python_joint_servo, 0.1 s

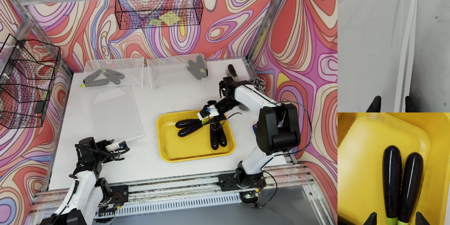R joints 4 96 65 -61 -41 -110, 275 -172 100, -7 65 -75, 93 33 19, 43. L joints 7 47 6 -5 19 78, 231 278 22, 69 -24 -68, -72 -29 -63, 24. Camera -114 14 865, 50 -3 -86, -10 -99 -3
right.servo_j([0.078, 1.680, 1.142, -1.066, -0.711, -1.922])
right.gripper.move(0.043)
left.servo_j([0.128, 0.812, 0.102, -0.088, 0.339, 1.368])
left.gripper.move(0.024)

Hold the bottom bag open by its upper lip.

right.gripper.move(0.044)
left.servo_j([0.119, 0.747, 0.100, -0.122, 0.364, 1.398])
left.gripper.move(0.025)
